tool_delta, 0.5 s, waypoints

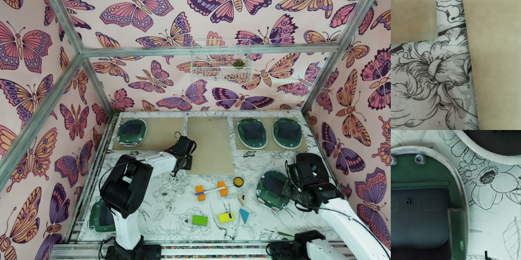R 375 782 319, 22 88 41, 82 6 -57, 44. L -79 856 505, 2 86 50, 99 5 -13, 22. Camera 883, -1 77 63, 100 2 0

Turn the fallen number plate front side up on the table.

R500500500500500500501 L574439507499564494478
